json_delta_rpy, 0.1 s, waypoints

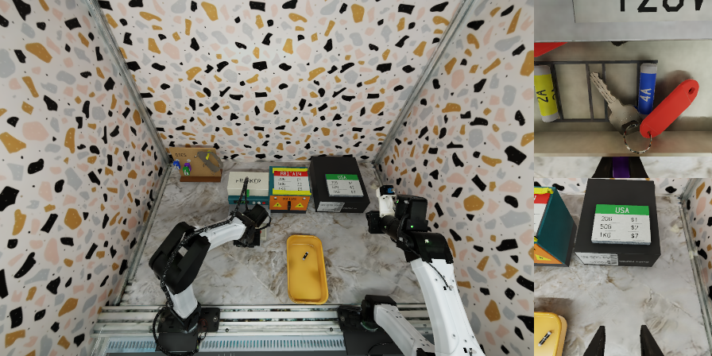R 269 -314 252, 71 0 -70, 0 -100 1, 30. L 274 119 20, 19 0 -98, -2 -100 -1, 12. Camera -100 59 905, 63 -2 -78, -1 -100 2

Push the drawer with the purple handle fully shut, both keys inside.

{"right": {"rotation": {"roll": 0.2, "pitch": 0.3, "yaw": -0.2}}, "left": {"position": {"x": -20.7, "y": -0.1, "z": 2.0}, "rotation": {"roll": -0.2, "pitch": 4.0, "yaw": -0.2}, "grip": 0.00}}
